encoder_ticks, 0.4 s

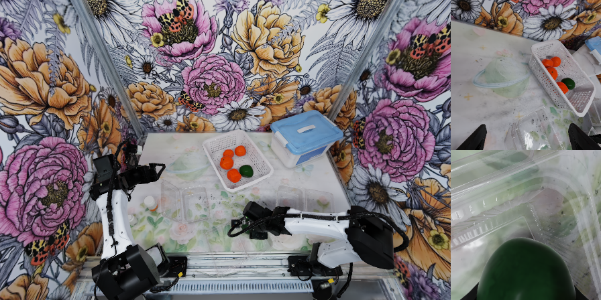R joints 61 82 38 -26 4 -29, 149 -64 24, 24 26 -94, 97 -5 23, 58. L joints 30 66 60 -44 48 10, 306 335 252, 75 -43 -51, -21 -87 44, 86. Camera -133 58 886, 64 -1 -77, -1 -100 1
2745,2983,2482,1749,2095,1721,58,2386,2801,2726,1552,2596,2164,86

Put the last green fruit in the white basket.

2738,2918,2627,1540,2102,1721,27,2386,2801,2726,1552,2596,2164,86
